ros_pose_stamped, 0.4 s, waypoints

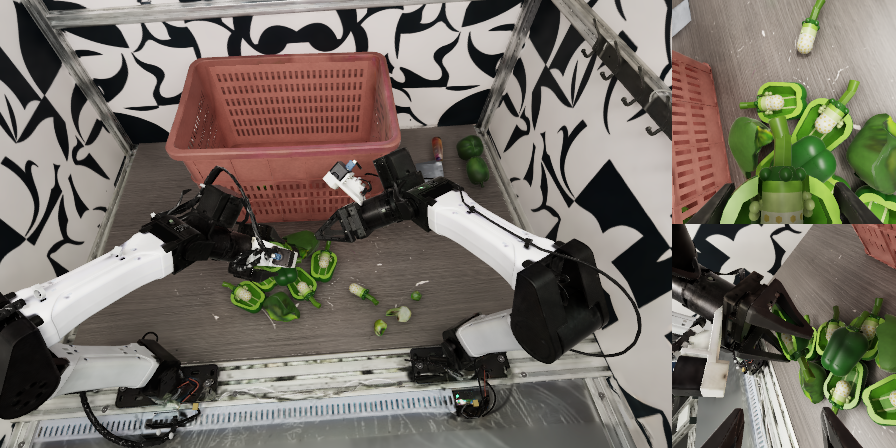R 221 -44 225, -3 90 -44, 66 -32 -68, 51. L 214 68 151, 21 -58 -79, -86 28 -43, 65. Camera -186 -45 841, 57 -3 -82, -7 -100 -2
right_pose: {position: {x: 0.2213, y: -0.0441, z: 0.2252}, orientation: {x: -0.793, y: -0.304, z: -0.175, w: 0.498}}
right_gripper: {position: 0.0509}
left_pose: {position: {x: 0.2139, y: 0.0683, z: 0.1513}, orientation: {x: 0.511, y: -0.795, z: 0.319, w: 0.072}}
left_gripper: {position: 0.0653}

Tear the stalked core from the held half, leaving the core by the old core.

right_pose: {position: {x: 0.2285, y: -0.0253, z: 0.2166}, orientation: {x: -0.798, y: -0.299, z: -0.175, w: 0.494}}
right_gripper: {position: 0.0516}
left_pose: {position: {x: 0.2236, y: 0.0607, z: 0.1800}, orientation: {x: 0.494, y: -0.753, z: 0.416, w: 0.123}}
left_gripper: {position: 0.0624}
